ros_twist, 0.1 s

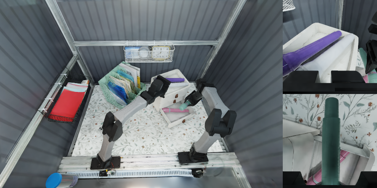R 358 -330 144, 26 5 -96, -78 -58 -24, 31. L 413 -147 253, 64 -69 -35, -74 -68 -1, 0. Camera -107 54 899, 62 -3 -79, -6 -100 -1

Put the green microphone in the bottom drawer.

right_twist: {linear: {x: -0.082, y: 0.206, z: 0.069}, angular: {x: 0.20, y: 0.13, z: -1.16}}
right_gripper: {position: 0.000}
left_twist: {linear: {x: 0.000, y: 0.000, z: 0.000}, angular: {x: 0.00, y: 0.00, z: 0.00}}
left_gripper: {position: 0.000}
